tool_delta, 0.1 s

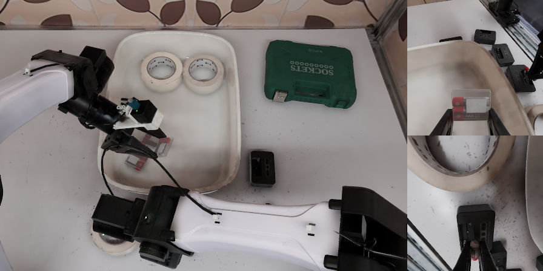R -40 664 130, -1 99 15, 31 -14 94, 8. L -76 601 296, 79 55 -26, -31 0 -95, 41. Camera 729, 3 88 47, 100 -4 0

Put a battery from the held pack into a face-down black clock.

R503495503500501502492 L500500500500500500484
